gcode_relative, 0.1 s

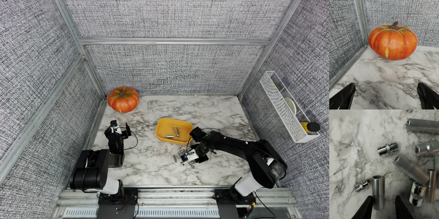R 192 -111 25, -9 24 -97, 92 38 1, 33. L 366 350 124, 96 23 -18, 23 -97 0, 92. Camera -109 66 872, 63 0 -78, 0 -100 0

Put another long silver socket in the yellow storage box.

T1 G91 G1 X0.0 Y0.0 Z0.0 A-0.2 B-0.1 C0.0 S32.8
